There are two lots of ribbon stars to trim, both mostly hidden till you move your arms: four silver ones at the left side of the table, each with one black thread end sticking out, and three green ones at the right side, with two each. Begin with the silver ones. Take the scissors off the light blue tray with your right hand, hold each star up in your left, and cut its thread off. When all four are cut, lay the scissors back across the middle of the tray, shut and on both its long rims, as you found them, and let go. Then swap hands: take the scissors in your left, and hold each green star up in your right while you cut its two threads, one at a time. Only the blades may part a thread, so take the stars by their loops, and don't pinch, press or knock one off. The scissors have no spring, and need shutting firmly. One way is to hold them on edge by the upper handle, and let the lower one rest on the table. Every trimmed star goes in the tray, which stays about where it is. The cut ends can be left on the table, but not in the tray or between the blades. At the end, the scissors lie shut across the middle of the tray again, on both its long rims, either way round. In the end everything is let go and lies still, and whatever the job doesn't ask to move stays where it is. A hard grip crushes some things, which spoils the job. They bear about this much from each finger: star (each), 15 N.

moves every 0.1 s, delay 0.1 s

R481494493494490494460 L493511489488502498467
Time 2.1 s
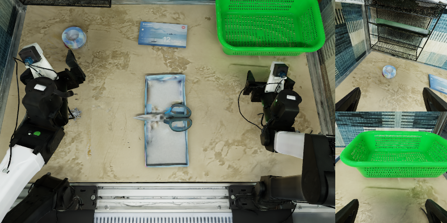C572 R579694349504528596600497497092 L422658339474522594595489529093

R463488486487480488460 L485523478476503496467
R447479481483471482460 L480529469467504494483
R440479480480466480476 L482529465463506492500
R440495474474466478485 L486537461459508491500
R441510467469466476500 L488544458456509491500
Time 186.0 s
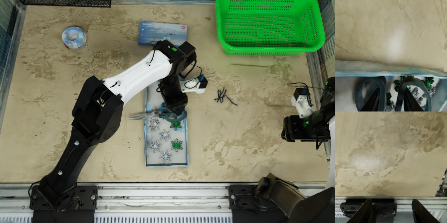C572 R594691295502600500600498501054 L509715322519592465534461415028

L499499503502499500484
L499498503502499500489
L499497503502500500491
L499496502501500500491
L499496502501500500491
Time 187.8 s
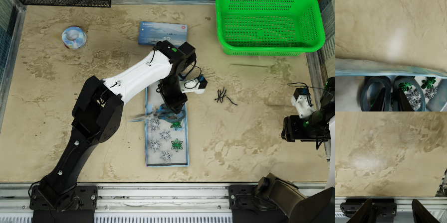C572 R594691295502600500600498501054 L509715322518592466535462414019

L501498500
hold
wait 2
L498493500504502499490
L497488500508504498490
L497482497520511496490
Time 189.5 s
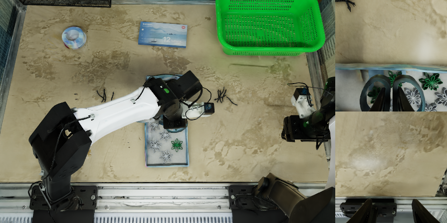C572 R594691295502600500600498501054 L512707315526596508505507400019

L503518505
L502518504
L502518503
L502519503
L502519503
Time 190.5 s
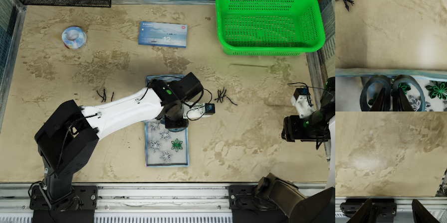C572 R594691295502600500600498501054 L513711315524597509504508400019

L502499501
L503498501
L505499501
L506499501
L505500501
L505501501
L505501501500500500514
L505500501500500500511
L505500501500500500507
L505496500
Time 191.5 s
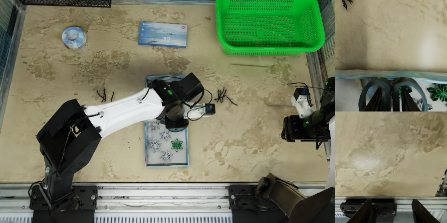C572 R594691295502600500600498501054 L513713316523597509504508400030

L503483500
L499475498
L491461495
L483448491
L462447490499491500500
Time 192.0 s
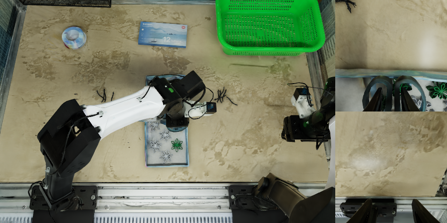C572 R594691295502600500600498501054 L512708315522597508503507400029

L442451489499481499500
L421468486496473501500
L409484485494467503500
L410492485493466504500
L412493484493465503500
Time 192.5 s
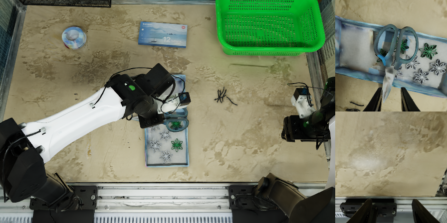C572 R594691295502600500600498501054 L482695312519597513536506407029

L414490484494465502500
L414490482494465502500
L414492480494466502500
L414494478493467503500
L414496476492468503500
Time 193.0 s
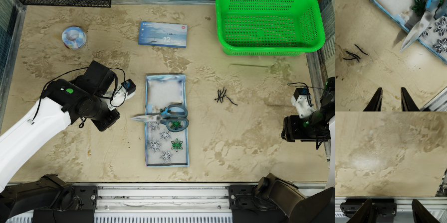C572 R594691295502600500600498501054 L447691309511598517574503433029

L416496475491469503500
L446498477493480502500
L476500479494492500500
L499502482495501499500
L501502485496502499500
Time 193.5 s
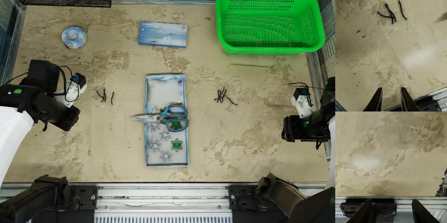C572 R594691295502600500600498501054 L429689306504599515588503453029

L501502487497501499500
L502501488497501499500
L502501490
L502500494
L501500497
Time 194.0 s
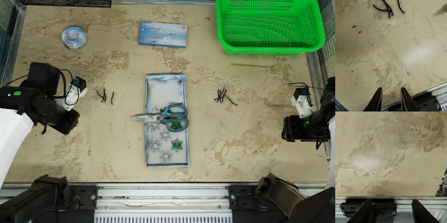C572 R594691295502600500600498501054 L429690303505599512588501452029

hold
hold
hold
hold
hold
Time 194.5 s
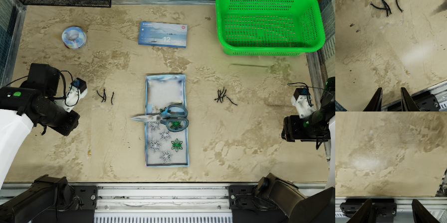C572 R594691295502600500600498501054 L429690303505599511587501452029

hold
hold
hold
hold
hold
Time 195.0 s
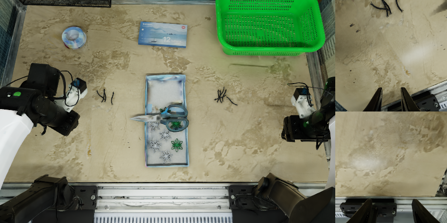C572 R594691295502600500600498501054 L429690303505599511587501452029

hold
hold
hold
hold
hold
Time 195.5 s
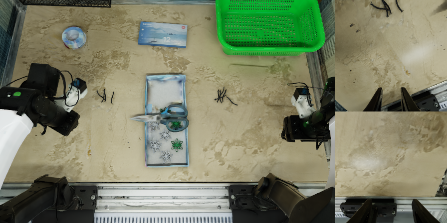C572 R594691295502600500600498501054 L429690303505599511587501452029

done
